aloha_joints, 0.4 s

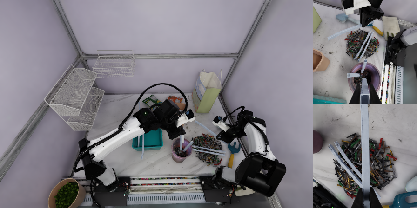R joints -27 73 59 -73 -23 -63, 216 -332 148, 22 34 -92, 61 -78 -14, 9. L joints -58 91 98 -54 18 9, 177 -82 303, 6 -71 -71, -97 -21 12, 9. Camera -127 53 877, 65 -1 -76, -2 -100 0
[-1.017, 1.593, 1.717, -0.948, 0.313, 0.160, 0.10, -0.478, 1.267, 1.028, -1.277, -0.398, -1.104, 0.10]

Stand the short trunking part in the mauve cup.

[-1.018, 1.593, 1.727, -0.972, 0.308, 0.163, 0.08, -0.643, 1.391, 0.862, -1.141, -0.417, -1.840, 0.08]
